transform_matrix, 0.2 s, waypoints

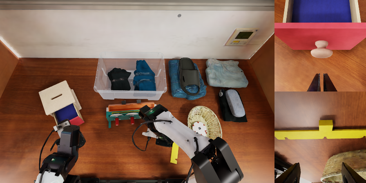R 197 -179 89, -12 -47 -87, 97 -25 0, 45. L 221 290 89, 57 35 -74, 52 -85 1, 5. Camera 60 -15 820, 47 -1 -88, 0 -100 1
right matrix: 0.217 0.969 -0.117 0.197 0.847 -0.247 -0.470 -0.179 -0.485 0.003 -0.875 0.089; gripper: 0.045
left matrix: 0.629 0.524 0.574 0.221 0.393 -0.851 0.347 0.290 0.670 0.007 -0.742 0.089; gripper: 0.005

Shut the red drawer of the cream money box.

right matrix: 0.208 0.970 -0.128 0.198 0.851 -0.245 -0.465 -0.184 -0.482 -0.012 -0.876 0.056; gripper: 0.046
left matrix: 0.643 0.507 0.574 0.236 0.378 -0.862 0.337 0.305 0.666 0.000 -0.746 0.066
